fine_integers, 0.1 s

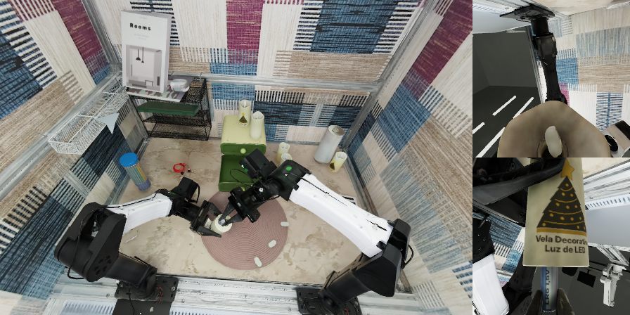R 143 48 269, -36 71 -61, -68 -65 -35, 13. L 164 63 169, -33 -94 -6, 93 -34 15, 52. Camera -99 6 817, 66 3 -75, 7 -100 1
14279,4753,26927,-22460,7436,8378,1332,16367,6264,16917,15565,9286,-13122,5156

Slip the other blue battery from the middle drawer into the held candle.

13795,4253,28915,-22238,7372,8307,0,16108,6490,16303,15538,9611,-13167,1090
